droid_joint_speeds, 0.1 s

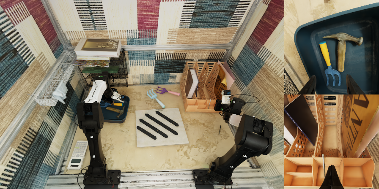R joints -25 98 48 25 -21 -9, 449 -453 131, 91 -4 -42, -5 -100 -1, 0. L joints 1 120 111 -69 8 110, 456 288 134, 19 -13 -97, -92 32 -22, 50. Camera -137 74 885, 65 1 -76, 0 -100 -1

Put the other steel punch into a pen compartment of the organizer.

[0.00, 0.00, 0.00, -0.01, 0.00, 0.00, 1.00, 0.00, 0.00, 0.00, 0.00, 0.00, 0.00, 0.47]
